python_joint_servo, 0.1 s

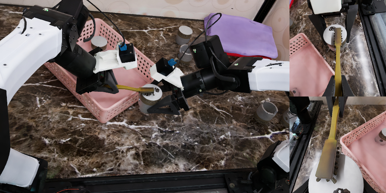R joints 41 81 45 -10 -38 -33, 196 8 136, -1 83 -56, 100 1 -1, 55. L joints -20 69 57 -57 42 66, 194 112 186, 1 -71 -70, -100 6 -7, 10. Camera -251 195 703, 61 -23 -76, -13 -97 19
right.servo_j([0.722, 1.408, 0.782, -0.180, -0.670, -0.576])
right.gripper.move(0.055)
left.servo_j([-0.356, 1.206, 0.999, -1.001, 0.728, 1.161])
left.gripper.move(0.010)

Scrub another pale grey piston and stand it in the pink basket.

right.servo_j([0.729, 1.408, 0.777, -0.170, -0.679, -0.569])
right.gripper.move(0.014)
left.servo_j([-0.344, 1.207, 0.959, -0.998, 0.733, 1.144])
left.gripper.move(0.000)
